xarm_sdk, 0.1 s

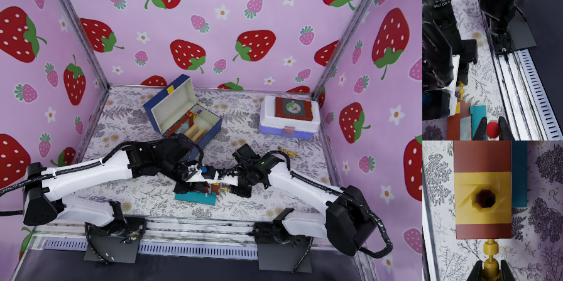R 143 -119 81, 4 39 -92, 99 -12 -1, 18. L 86 -19 215, -15 -72 -68, -98 21 0, 11. Camera -194 -42 911, 56 1 -83, 4 -100 1
right.set_servo_cartesian([142.5, -119.0, 80.9, -179.5, -23.2, 83.1])
right.set_gripper_position(164)
left.set_servo_cartesian([86.2, -19.0, 215.3, -179.8, -47.2, -102.4])
left.set_gripper_position(103)

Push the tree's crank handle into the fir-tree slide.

right.set_servo_cartesian([144.5, -111.9, 80.9, -179.7, -23.3, 82.7])
right.set_gripper_position(0)
left.set_servo_cartesian([86.2, -18.8, 215.2, -179.8, -47.2, -102.4])
left.set_gripper_position(0)
